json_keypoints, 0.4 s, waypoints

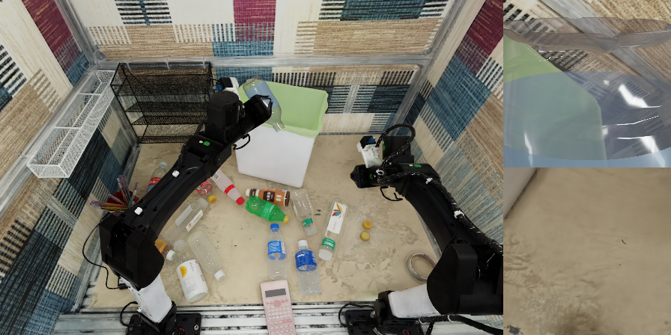R 386 -286 189, 60 17 -78, 17 -98 -8, 30. L 469 17 410, 82 -55 -14, -27 -60 75, 54. Camera -119 49 868, 63 0 -78, -2 -100 -2
{"right": {"points": [314.2, -306.1, 283.2, 381.5, -261.3, 191.1, 390.3, -310.4, 187.2]}, "left": {"points": [370.6, 83.4, 426.9, 459.3, -4.9, 438.1, 479.5, 39.6, 382.0]}}

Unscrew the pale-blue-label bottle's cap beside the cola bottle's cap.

{"right": {"points": [369.3, -344.7, 269.3, 428.1, -319.1, 165.6, 423.5, -362.0, 161.4]}, "left": {"points": [445.5, 63.2, 430.8, 542.4, -10.2, 458.4, 566.5, 36.8, 416.3]}}
